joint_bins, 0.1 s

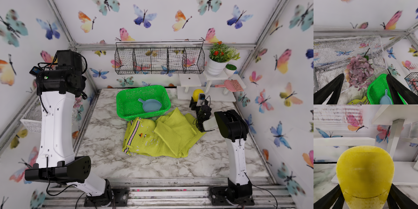R joints 10 139 67 71 12 -2, 584 -243 86, 100 -5 -1, -5 -100 1, 73. L joints 5 96 127 -81 -38 -59, 345 438 414, 45 67 -59, 89 -33 31, 95. Camera -51 60 798, 63 0 -77, -1 -100 0

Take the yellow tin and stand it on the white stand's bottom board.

128 128 128 128 128 128 85 128 128 128 128 128 128 255
